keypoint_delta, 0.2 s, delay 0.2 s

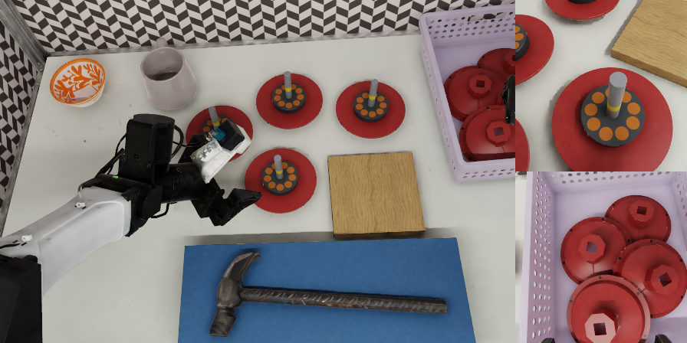R 339 664 462, 1 72 69, 100 0 -3, 54. L -101 750 389, 70 61 37, 49 -2 -87, 90. Camera 847, -8 88 47, 100 10 0

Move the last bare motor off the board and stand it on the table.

R500500500496500500505500500 L490468495504495491508492503
